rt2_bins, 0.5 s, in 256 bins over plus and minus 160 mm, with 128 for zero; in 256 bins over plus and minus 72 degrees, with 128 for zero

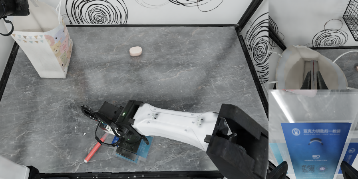R 158 -5 32, -2 -2 -100, 93 -36 -1, 91. L 509 335 344, 86 0 -51, 0 -100 0, 10. Camera 3 1 721, 47 -1 -88, 0 -100 1

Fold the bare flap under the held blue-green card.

0 128 128 127 128 128 128 3 128 128 128 129 129 128 189
